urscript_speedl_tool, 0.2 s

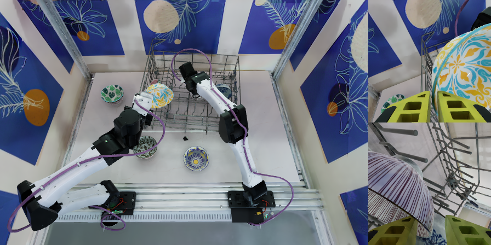R 97 817 713, 36 69 63, 41 -73 55, 25. L -160 612 463, 10 15 98, 93 33 -14, 4. Camera 960, -1 86 51, 100 1 0

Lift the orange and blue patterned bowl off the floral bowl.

speedl(in_tool([0.000, 0.000, 0.000, 0.00, 0.00, 0.00]), a=5) # right
rq_move(190) # right
speedl(in_tool([0.000, 0.000, 0.000, 0.00, 0.00, 0.00]), a=5) # left
rq_move(254) # left
